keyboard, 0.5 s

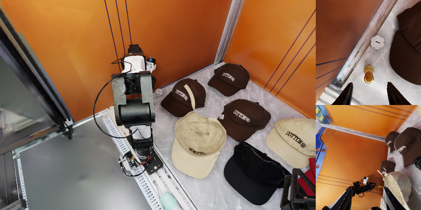R 330 435 134, 12 -4 99, 24 97 1, 45. L -52 585 605, 19 90 40, 91 0 -43, 53. Camera 700, 0 77 64, 100 0 0

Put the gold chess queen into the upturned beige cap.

L> a2 f28 w1
